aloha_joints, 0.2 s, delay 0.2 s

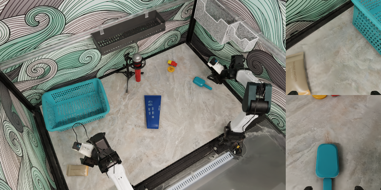R joints -35 90 56 -24 -34 -47, 356 -440 125, 68 20 -71, 35 -93 8, 41. L joints 2 55 34 -23 -27 -35, 279 390 161, 64 47 -61, 69 -71 17, 79. Camera -146 305 1189, 46 -25 -85, -49 -87 -1
[0.042, 0.952, 0.602, -0.398, -0.468, -0.607, 0.88, -0.610, 1.566, 0.979, -0.417, -0.587, -0.819, 0.45]

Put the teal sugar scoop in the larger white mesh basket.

[0.240, 1.162, 0.808, -0.832, -0.375, -0.731, 0.87, -0.696, 1.716, 0.882, -0.326, -0.659, -0.962, 0.46]
